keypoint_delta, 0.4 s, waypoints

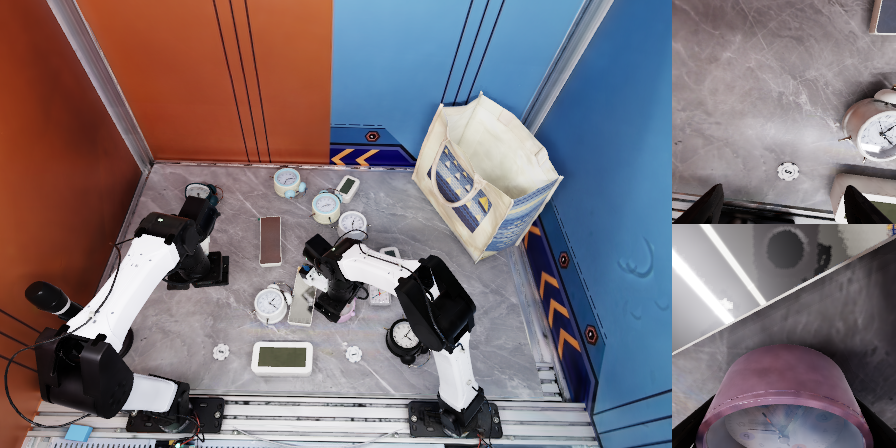R 35 945 401, 1 100 0, 56 0 83, 81. L -270 802 390, -2 100 10, 99 1 12, 78. Camera 964, 2 82 57, 100 -3 0

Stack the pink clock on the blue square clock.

R531431504516501539482501461 L500500500496500499504500501
